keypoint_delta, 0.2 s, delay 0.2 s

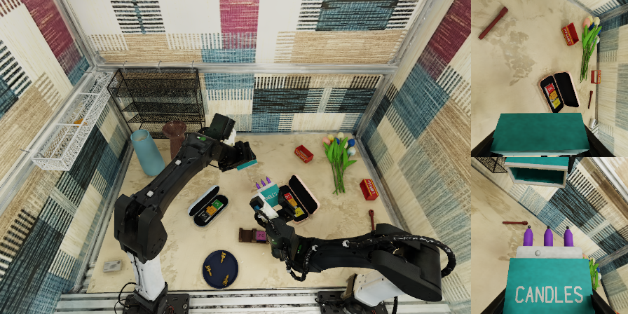R 118 713 399, -3 15 99, 77 -63 12, 70. L 26 641 506, 55 76 35, 81 -58 -2, 69. Camera 875, -1 77 63, 100 1 0

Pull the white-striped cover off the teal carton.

R570494479476544461452553503 L524541496469546476470517439
